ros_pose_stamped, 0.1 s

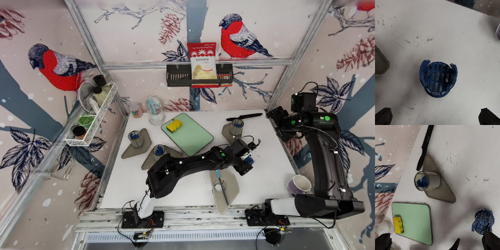R 316 -321 337, 61 2 -79, -69 -48 -54, 88. L 237 -211 148, 30 -65 -70, -91 -42 1, 88. Camera -131 70 880, 65 1 -76, -1 -100 -2
right_pose: {position: {x: 0.3163, y: -0.3214, z: 0.3371}, orientation: {x: -0.815, y: 0.481, z: -0.274, w: 0.172}}
right_gripper: {position: 0.0877}
left_pose: {position: {x: 0.2374, y: -0.2109, z: 0.1484}, orientation: {x: 0.778, y: -0.494, z: 0.325, w: 0.212}}
left_gripper: {position: 0.0882}

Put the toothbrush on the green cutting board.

right_pose: {position: {x: 0.3164, y: -0.3216, z: 0.3369}, orientation: {x: -0.815, y: 0.482, z: -0.274, w: 0.171}}
right_gripper: {position: 0.0888}
left_pose: {position: {x: 0.2115, y: -0.1698, z: 0.1647}, orientation: {x: 0.873, y: -0.356, z: 0.279, w: 0.182}}
left_gripper: {position: 0.0710}
